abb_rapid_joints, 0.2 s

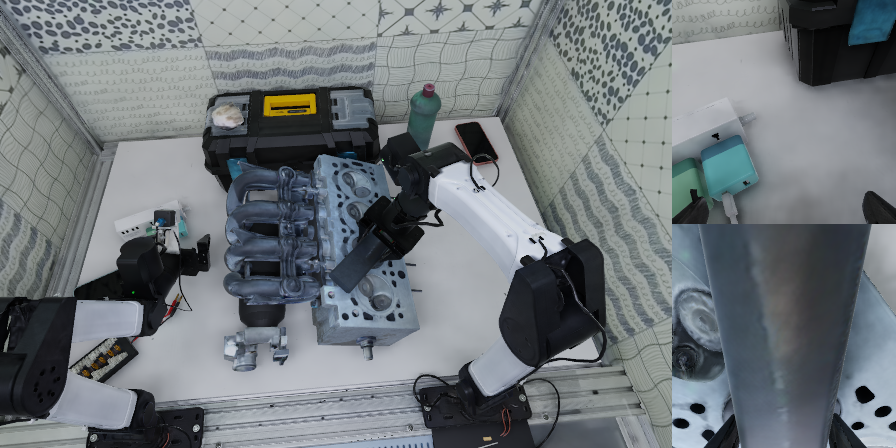R joints 19 92 79 -71 -23 63, 271 -139 151, -5 41 -91, -69 -67 -27, 50. L joints -7 89 20 44 0 5, 377 259 66, 89 -12 -43, -15 -99 -5, 88. Camera -90 -45 826, 53 -3 -85, -8 -100 -1
T_ROB_R: MoveAbsJ [18.6,92.0,79.0,-70.7,-22.9,63.2], vmax, fine, tool0;
T_ROB_R: g_MoveTo 49.9;
T_ROB_L: MoveAbsJ [-7.0,88.7,20.0,44.0,-0.2,5.0], vmax, fine, tool0;
T_ROB_L: g_MoveTo 87.8;

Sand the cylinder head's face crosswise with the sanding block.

T_ROB_R: MoveAbsJ [21.9,82.9,70.1,-69.1,-21.6,67.4], vmax, fine, tool0;
T_ROB_R: g_MoveTo 7.2;
